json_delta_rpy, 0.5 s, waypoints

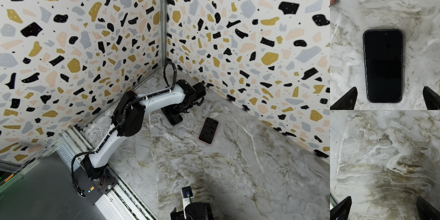R 165 -77 82, 30 37 -88, 82 -57 4, 93. L 470 247 62, 10 32 -94, 95 -30 0, 93. Camera 120 2 769, 38 35 -86, 67 -74 0

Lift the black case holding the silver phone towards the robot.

{"right": {"position": {"x": -6.5, "y": 8.7, "z": 3.3}, "rotation": {"roll": 0.0, "pitch": 2.5, "yaw": 1.4}}, "left": {"position": {"x": -3.4, "y": 2.2, "z": -0.5}, "rotation": {"roll": 0.2, "pitch": 0.9, "yaw": 0.2}}}
